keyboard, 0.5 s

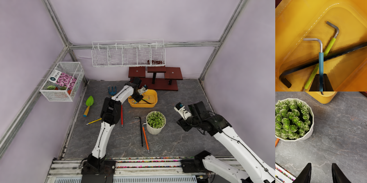R 254 688 324, -27 85 44, 82 -3 57, 36. L 6 844 600, 27 93 23, 64 0 -76, 8. Camera 884, -1 78 63, 100 1 0

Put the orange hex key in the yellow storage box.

R> a47 f6 s44 i1 e5 j1 x1 L> a1 r34 s1 z13
